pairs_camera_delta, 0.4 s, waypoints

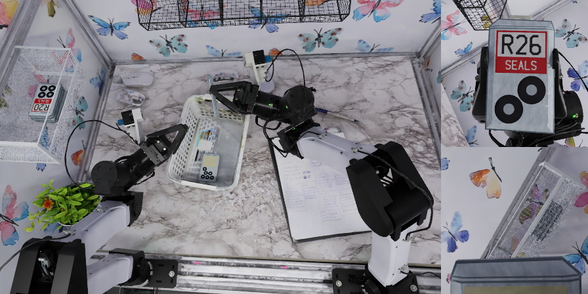R -11 -128 661, -96 -26 -6, -3 -9 100, 57. L -91 -41 669, 77 -64 -3, 3 7 -100, 85. Camera 854, -11 -41 -90

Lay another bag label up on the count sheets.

R: position x=+0 y=+0 z=+1 rotation rx=-0.2 ry=+0.1 rz=+0.0 grip=-11 | L: position x=+76 y=-43 z=-1 rotation rx=+0.9 ry=-0.8 rz=+1.1 grip=+1
